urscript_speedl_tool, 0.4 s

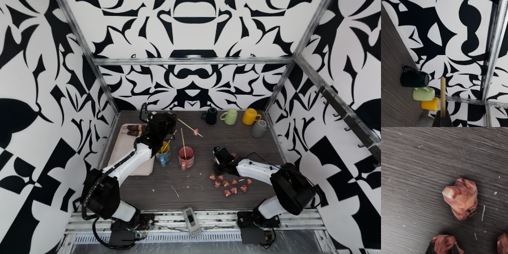R 175 888 399, -14 91 39, 94 -1 35, 17. L -77 629 571, 32 26 91, 18 -96 21, 3. Camera 909, 1 78 62, 100 -1 0

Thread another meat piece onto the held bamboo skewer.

speedl(in_tool([0.070, -0.026, -0.120, 0.28, 0.51, 0.37]), a=5) # right
rq_move(225) # right
speedl(in_tool([0.000, 0.000, 0.000, 0.00, 0.00, 0.00]), a=5) # left
rq_move(255) # left
